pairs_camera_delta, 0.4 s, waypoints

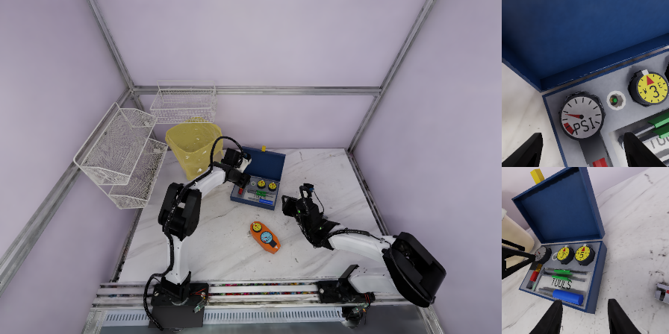R 161 137 889, -27 -39 88, 88 27 39, 40. L -43 55 1006, 32 18 93, 81 46 -37, 68. Camera 901, 2 -64 -77

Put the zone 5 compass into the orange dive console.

R: position x=-22 y=-45 z=+46 rotation rx=-13.0 ry=+6.2 rz=-21.6 grip=-1 | L: position x=-11 y=+82 z=-91 rotation rx=+1.1 ry=-15.8 rz=-18.9 grip=+1
